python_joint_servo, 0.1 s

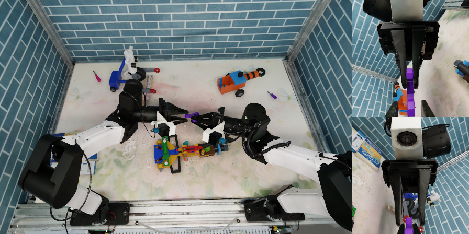R joints 27 77 28 45 -48 -59, 255 -30 217, 25 97 -5, 54 -10 83, 8. L joints -26 89 46 25 63 74, 274 2 211, 0 -99 -14, -53 12 -84, 26. Camera -100 31 833, 51 0 -86, -2 -100 -1
right.servo_j([0.479, 1.338, 0.490, 0.782, -0.833, -1.033])
right.gripper.move(0.008)
left.servo_j([-0.454, 1.555, 0.803, 0.444, 1.096, 1.289])
left.gripper.move(0.026)

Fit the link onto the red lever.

right.gripper.move(0.000)
left.servo_j([-0.466, 1.576, 0.805, 0.468, 1.072, 1.270])
